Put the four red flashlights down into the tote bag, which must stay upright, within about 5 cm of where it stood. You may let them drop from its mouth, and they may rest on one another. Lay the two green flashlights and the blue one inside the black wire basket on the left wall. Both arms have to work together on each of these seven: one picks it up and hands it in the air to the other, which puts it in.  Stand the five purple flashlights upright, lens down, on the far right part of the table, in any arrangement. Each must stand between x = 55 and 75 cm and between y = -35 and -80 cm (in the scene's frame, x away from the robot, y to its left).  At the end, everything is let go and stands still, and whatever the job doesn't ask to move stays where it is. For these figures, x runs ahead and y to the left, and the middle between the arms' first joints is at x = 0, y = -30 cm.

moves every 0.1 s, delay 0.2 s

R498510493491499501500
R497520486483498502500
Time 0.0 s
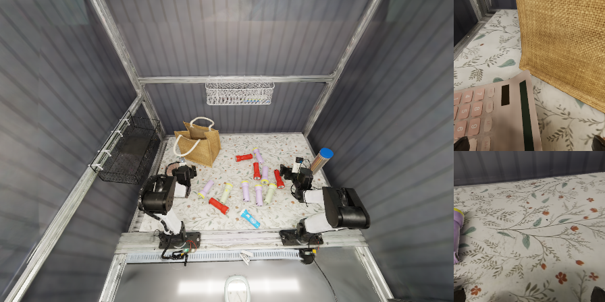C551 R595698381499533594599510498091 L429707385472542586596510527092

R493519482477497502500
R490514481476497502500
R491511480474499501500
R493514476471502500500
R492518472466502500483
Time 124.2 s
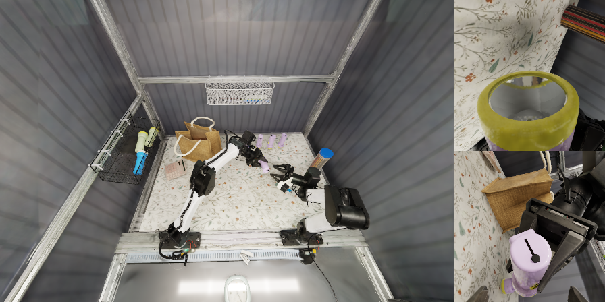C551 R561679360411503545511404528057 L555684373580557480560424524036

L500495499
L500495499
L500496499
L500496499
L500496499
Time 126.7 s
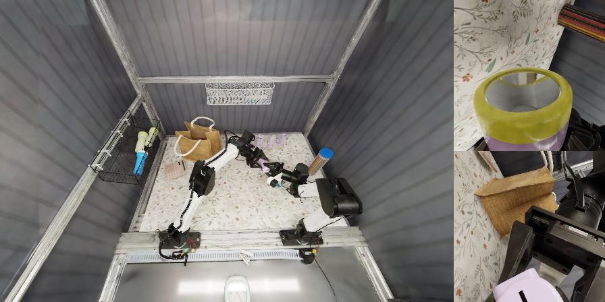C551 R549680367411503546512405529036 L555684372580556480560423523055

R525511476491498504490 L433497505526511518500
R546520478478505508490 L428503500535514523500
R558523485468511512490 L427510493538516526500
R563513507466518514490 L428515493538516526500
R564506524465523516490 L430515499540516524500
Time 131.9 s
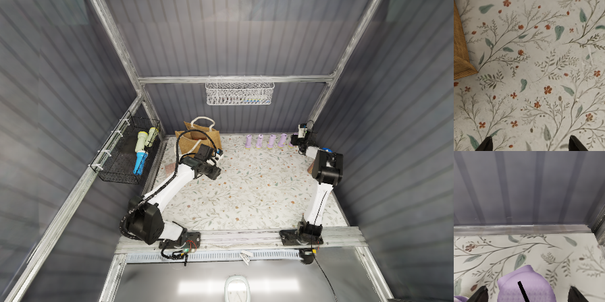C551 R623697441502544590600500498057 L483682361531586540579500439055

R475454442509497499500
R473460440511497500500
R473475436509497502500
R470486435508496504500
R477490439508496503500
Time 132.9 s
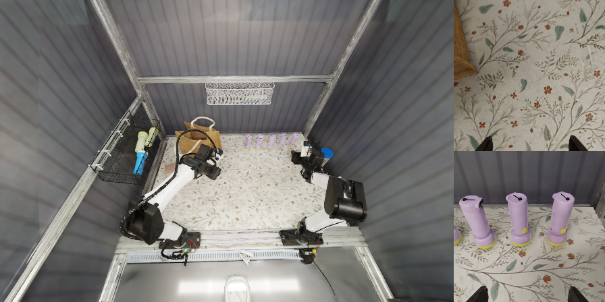C551 R609685397498532595600502501057 L483682361531586540579500439055

R498504490
R498503491
R498504491
R498503492
R498503495
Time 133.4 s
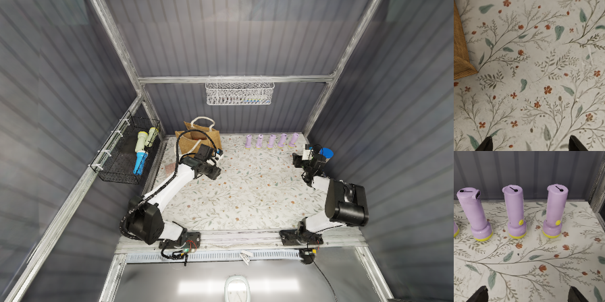C551 R610686394499533594600501501057 L483682361531586540579500439055

R499503497
R500504498
R500504499
R500503499
R500503499
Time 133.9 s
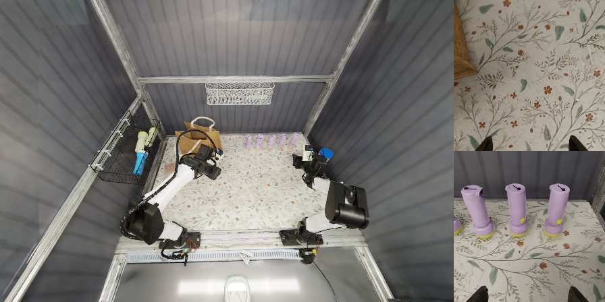C551 R610686393498533594600500502057 L483682361531586540579500439055

hold
hold
hold
hold
hold
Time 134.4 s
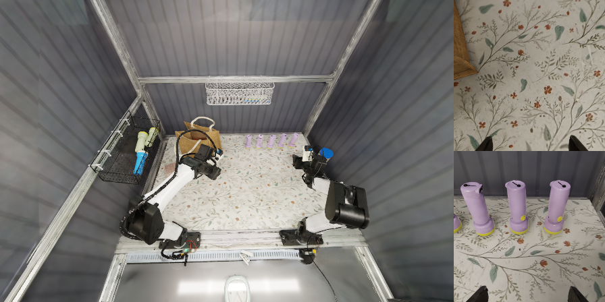C551 R610687392498534594600501502057 L483682361531586540579500439055

hold
hold
hold
hold
hold
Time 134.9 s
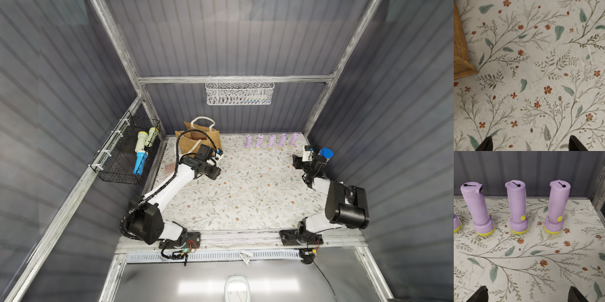C551 R610687392498534594600501502057 L483682361531586540579500439055

hold
hold
hold
hold
hold
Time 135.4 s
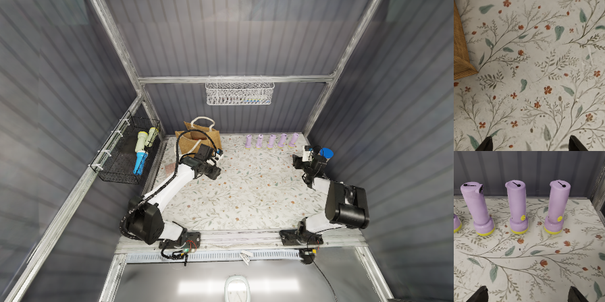C551 R610687392498534594600501502057 L484682361531586540579500439055

done
